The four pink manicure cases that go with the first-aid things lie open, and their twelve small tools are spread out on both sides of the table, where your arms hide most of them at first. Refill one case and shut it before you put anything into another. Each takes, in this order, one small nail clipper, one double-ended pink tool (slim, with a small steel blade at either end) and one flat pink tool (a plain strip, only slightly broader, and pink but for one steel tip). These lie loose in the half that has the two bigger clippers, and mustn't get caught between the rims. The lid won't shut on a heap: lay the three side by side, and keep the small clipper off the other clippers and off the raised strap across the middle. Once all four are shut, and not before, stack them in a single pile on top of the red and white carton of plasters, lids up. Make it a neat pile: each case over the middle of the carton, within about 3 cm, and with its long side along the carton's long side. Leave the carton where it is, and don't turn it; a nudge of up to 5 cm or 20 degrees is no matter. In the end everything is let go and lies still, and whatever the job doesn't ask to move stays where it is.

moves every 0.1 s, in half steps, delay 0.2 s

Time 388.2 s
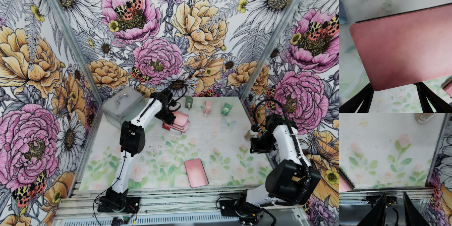C550 R616690338499600501600501498033 L499701397519597516581494441080

L496512495
L496512493
L496510493
L497504497
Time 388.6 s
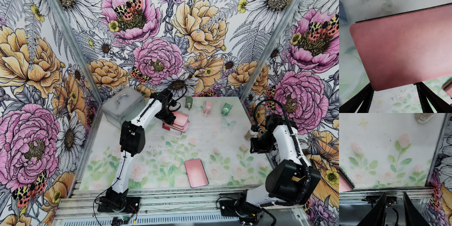C550 R616690338499600501600501498033 L500702397519597516581494441080

hold
hold
hold
L497502499498500501514
L497502499498500501514
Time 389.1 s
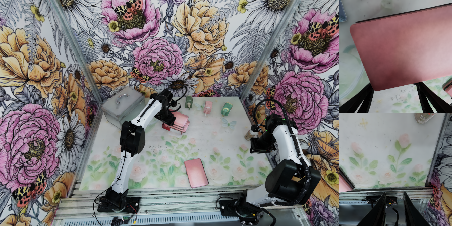C550 R616690338499600501600501498033 L499702396519597516581494441080

L497502499498500501511
L497504499
L497508499
L499506498
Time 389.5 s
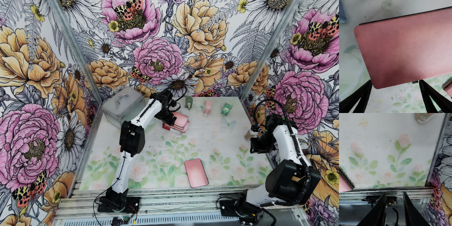C550 R616690338499600501600501498033 L499702396519597516581494441093

L498494492
L494480489
L498452475502504499500
L505428463506506500500
